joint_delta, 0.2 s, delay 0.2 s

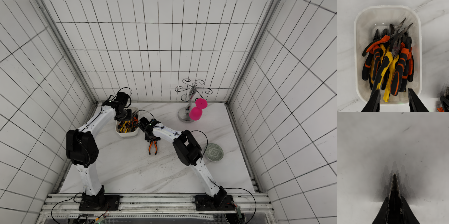R joints 45 137 111 -50 12 45, 387 45 20, 32 4 -95, 0 -100 -4, 17. L joints -13 113 100 -54 -8 -17, 462 221 151, 41 4 -91, 8 -100 0, 38. Camera -116 -55 899, 65 0 -76, 0 -100 0

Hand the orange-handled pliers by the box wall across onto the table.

R499501485482505498484 L501500498502501499499
